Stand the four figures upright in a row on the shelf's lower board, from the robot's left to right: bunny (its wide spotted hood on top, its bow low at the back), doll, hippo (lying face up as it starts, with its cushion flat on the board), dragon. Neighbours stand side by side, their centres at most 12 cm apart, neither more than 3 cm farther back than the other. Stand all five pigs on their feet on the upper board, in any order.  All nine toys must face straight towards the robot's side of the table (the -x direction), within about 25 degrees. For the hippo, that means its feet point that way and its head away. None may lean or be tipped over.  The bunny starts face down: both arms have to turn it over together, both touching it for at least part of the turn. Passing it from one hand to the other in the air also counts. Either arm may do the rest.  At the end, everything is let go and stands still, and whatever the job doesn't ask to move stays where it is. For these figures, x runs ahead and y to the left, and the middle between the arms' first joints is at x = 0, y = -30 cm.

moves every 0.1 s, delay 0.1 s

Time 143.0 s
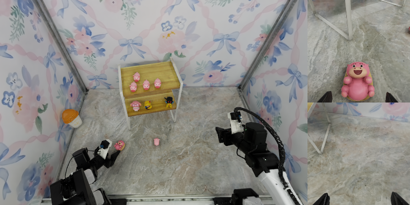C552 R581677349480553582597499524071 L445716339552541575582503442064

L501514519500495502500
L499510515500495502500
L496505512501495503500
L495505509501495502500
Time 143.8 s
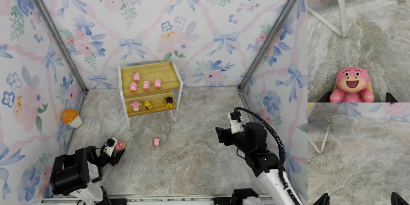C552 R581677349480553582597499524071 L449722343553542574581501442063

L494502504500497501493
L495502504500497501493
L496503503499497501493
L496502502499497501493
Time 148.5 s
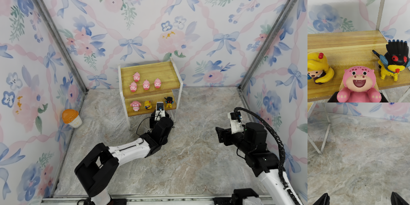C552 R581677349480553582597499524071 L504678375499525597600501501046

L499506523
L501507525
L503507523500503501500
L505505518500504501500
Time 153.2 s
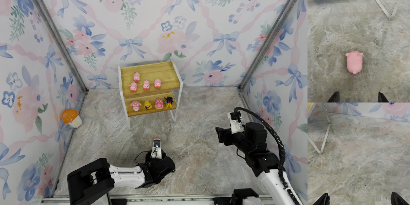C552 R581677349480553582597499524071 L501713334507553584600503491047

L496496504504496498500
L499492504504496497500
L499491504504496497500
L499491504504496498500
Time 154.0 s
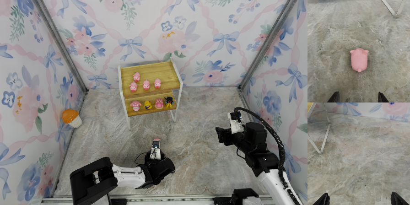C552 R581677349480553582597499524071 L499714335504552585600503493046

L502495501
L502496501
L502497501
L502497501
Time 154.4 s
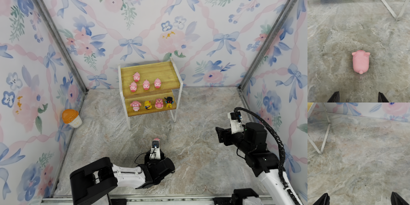C552 R581677349480553582597499524071 L499713335503551586600503495046

L502497501
L502497500
L502497500
L502498500
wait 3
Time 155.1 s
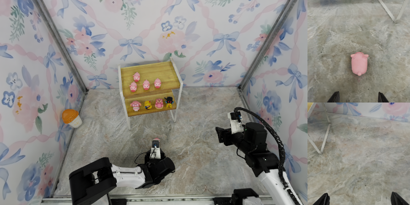C552 R581677349480553582597499524071 L499712335504550586600501495046

hold
L505503507501501498500
L510505515502501496500
L510515522501501497500
L507526526500501501500
L503529524499501502500
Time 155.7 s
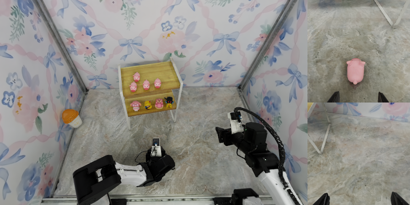C552 R581677349480553582597499524071 L501714340504548587600498496046

L502526520498501502500
L502519515
L503515511499502501500
L502513507
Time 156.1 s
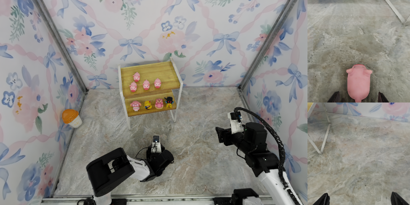C552 R581677349480553582597499524071 L500720346502549587600500498046

L501512504
L501511503
L500510502
L500511501
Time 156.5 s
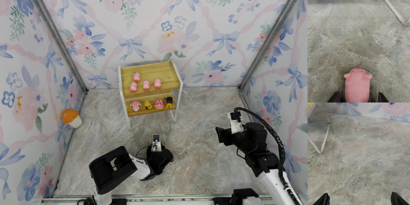C552 R581677349480553582597499524071 L501721347503549587600500497046

L499510500498501502500
L499510499498501502495
L499510499498501502495
L499510499498501502493
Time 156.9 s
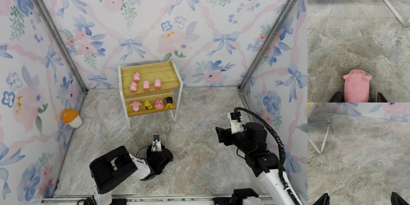C552 R581677349480553582597499524071 L501721348503549587600500497043

L499509499498501502493
L499505500498500501493
L500502500499500500493
L500501500500500500493
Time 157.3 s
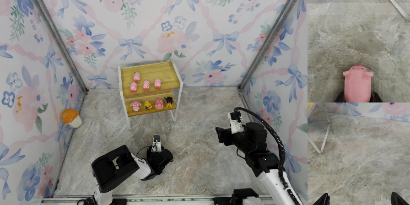C552 R581677349480553582597499524071 L501723348503550587600502496034

L500501499500500500493
L499501499500500500493
L499501499500500500493
L499501499500500500493
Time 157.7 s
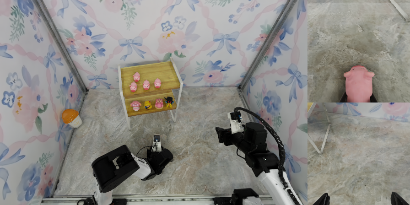C552 R581677349480553582597499524071 L501724348503550586600501496024

L499501499500500500493
L499501499500500500493
L499501499500500500495
L499501499499500501495
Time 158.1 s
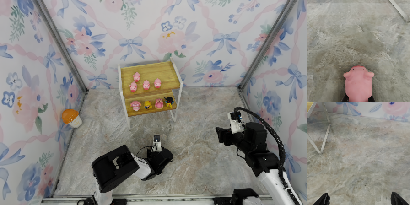C552 R581677349480553582597499524071 L501723348503550587600501496021

R494498497500495497500 L499498499499500501506
R489496494499490493500 L499496499
R479491487499478485500 L501484498500502501500
R470485480500467479500 L503473497500504500500
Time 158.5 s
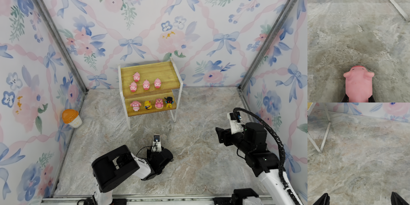C552 R581676348480554582596496527071 L501724348503550586600502496021

R461483472501454473495 L512455491502515500500
R456487465501446468495 L521443485504525500500
R453492458502440466493 L531435473513540502500
R451494453504436466493 L541432465520552505500
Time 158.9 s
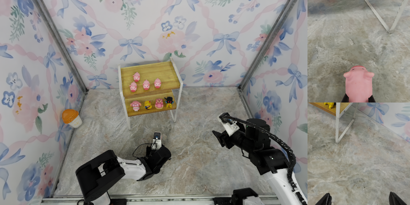C552 R571668342463558573574471561066 L503710346515547587599500483021

R453494451507434469493 L547427458533557506500
R455494450510433471493 L552416457545558504500
R456490452513434476493 L549409455556553502500
R456487453515435480493 L544404453564549499500
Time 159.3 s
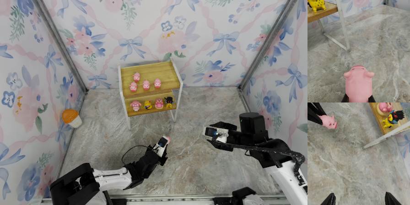C552 R557662332444566549514449585056 L513693336556528578578516439021

R459489460513444486493 L535414458561539497500
R462493467511453490494 L527426462556531495500
R471502474505467494500 L518452472541520497500
R479506479501478496500 L511472482528512498500
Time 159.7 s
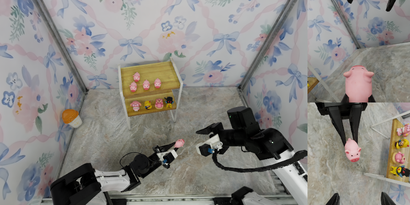C552 R544657324434570527463438569047 L524674326583493556551551431021

R489506485498488498500 L505480488517507498500
R494504488497492499500 L501484493510504497500
R497503491496495500500 L499486495507503497500
R498503491496496500500 L499488497505502497500
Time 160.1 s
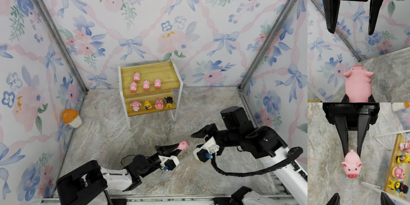C552 R540658322433571522454437562047 L527671323586486549546561436021

R498503491496496500500 L499490497503502497500
R498502491496497500500 L499491497503501497500
R498502492496497500500 L499493498502501498500
R499502494497498500500 L499494499
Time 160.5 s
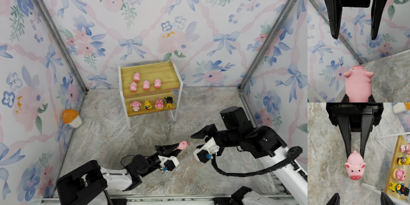C552 R540659321432571519453438562047 L527669322587483547546562437021

R499501496 L499497499
L499497499
L499497499
L499497499
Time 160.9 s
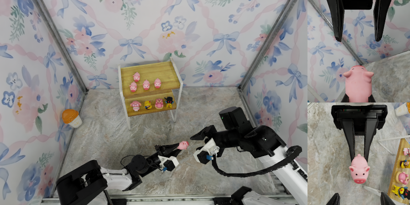C552 R540659320432571517452439563047 L527669322587482546546563437021

L500499500
hold
hold
hold
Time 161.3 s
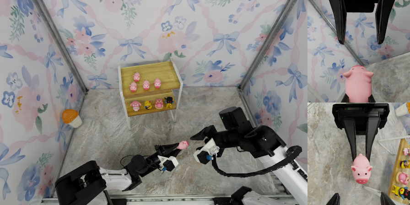C552 R540659320432571517451439563047 L526668322587481546547563438021

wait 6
R495502504500499501500
R490504508
R485510511
R481517514
R482522511498500500500
R484525508497501499500
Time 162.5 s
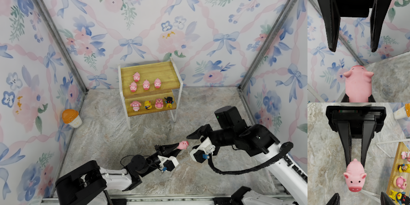C552 R535661321430570515450438561047 L526668322587482546547563438021

R488521506497502499500
R491517505498502498500
R495514505498502498500
R497513504498502498500
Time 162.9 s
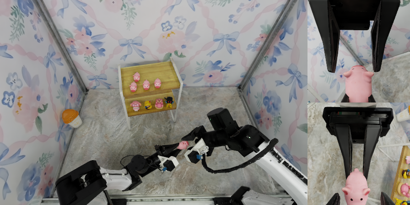C552 R531665322430570513449439561047 L526668322587482546547563438021

R499513504498503498500
R500512503498503498500
R501511503498502498495
R501509503498502498495
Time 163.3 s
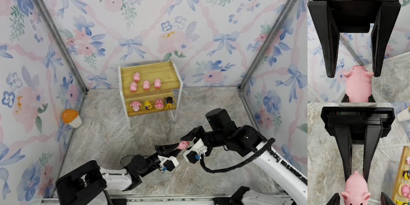C552 R531666322430570513450439561046 L526668322587482546547563438021

R501509503498502498493
R501508503498502498493
R501507503499502499493
R501503502499501499493
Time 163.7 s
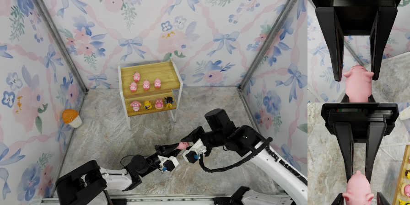C552 R531668322431572513449440562036 L526668322587482546547563438021

R501501501500501500493
R500499501500500500493
R500499500500500500493
R500499500501500500493
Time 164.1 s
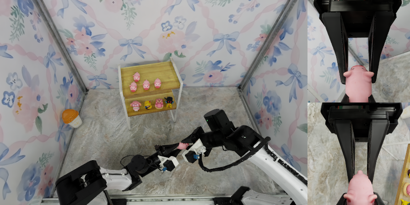C552 R531668322432572513450441563026 L526668322587482546547563438021

R500498500501500500493
R500498500500500500495
R500498501500500500495
R500498501501500500506
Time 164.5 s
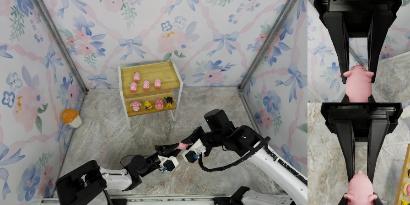C552 R531668322432572513450441563025 L526668322587482546547563438021

hold
hold
L500499500500500500521
L500499500500500500521
L500499500500500499514
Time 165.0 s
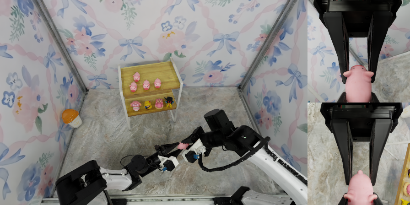C552 R531669323432572513450441563025 L526668322587482547547563438035

R500498500
R500498499 L497499498
L494498497
L486500493
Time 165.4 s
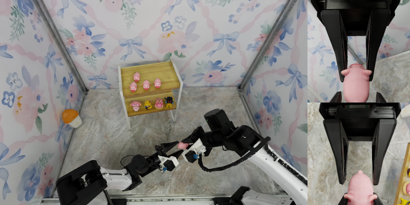C552 R531668323432572514450441563025 L527669322587483547546563437042

L477501489500500499500
R498496504499505500500 L467501490497497500500
R497493510497511499500 L462500494495495500500
R495485523495526499500 L461508502489492503500
